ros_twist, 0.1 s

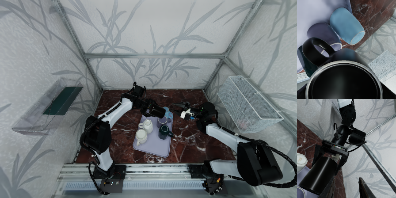R 313 -96 281, 27 96 5, 55 -20 81, 37. L 354 16 186, 5 -76 -65, 68 -45 58, 80. Camera -49 60 799, 64 0 -77, 0 -100 0

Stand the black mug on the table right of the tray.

right_twist: {linear: {x: 0.000, y: 0.000, z: 0.000}, angular: {x: 0.00, y: 0.00, z: 0.00}}
right_gripper: {position: 0.036}
left_twist: {linear: {x: -0.037, y: 0.011, z: 0.037}, angular: {x: -0.40, y: 0.46, z: 0.05}}
left_gripper: {position: 0.039}
